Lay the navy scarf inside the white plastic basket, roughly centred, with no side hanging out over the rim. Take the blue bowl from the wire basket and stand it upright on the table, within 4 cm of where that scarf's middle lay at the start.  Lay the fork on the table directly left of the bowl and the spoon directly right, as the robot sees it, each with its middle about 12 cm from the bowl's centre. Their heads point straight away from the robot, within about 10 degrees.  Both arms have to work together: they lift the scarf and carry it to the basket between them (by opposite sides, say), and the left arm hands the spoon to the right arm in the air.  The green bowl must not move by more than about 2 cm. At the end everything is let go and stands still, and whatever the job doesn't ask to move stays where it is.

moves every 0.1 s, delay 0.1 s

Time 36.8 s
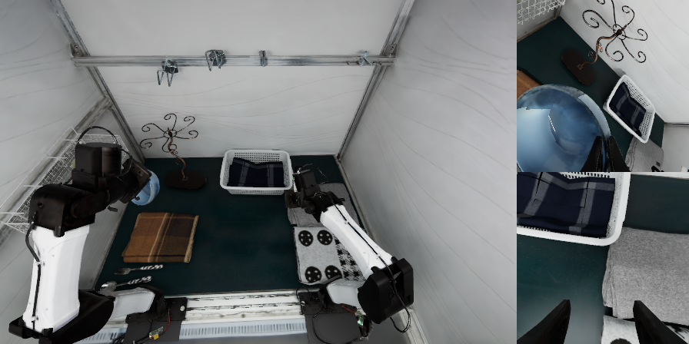C549 R538677372490576565599500515063 L423620349497563578569445546003

L547547516490519515498
L549551514490519516498
L550552512490519517498
L551552507491519518498
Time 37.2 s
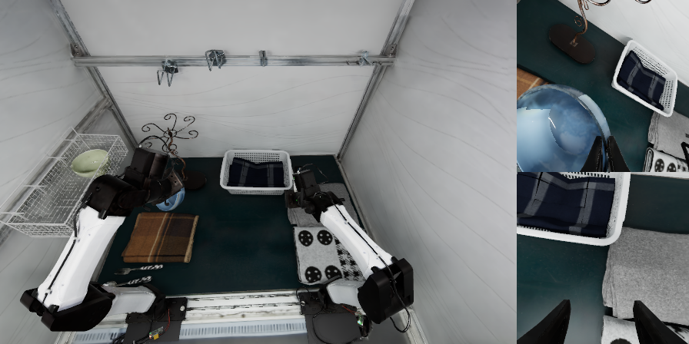C549 R538677372490576565599500515063 L440638353505574567585462536003

L551551504491519519498
L551551500492518519498
L550552497493518520498
L549553492494518521498
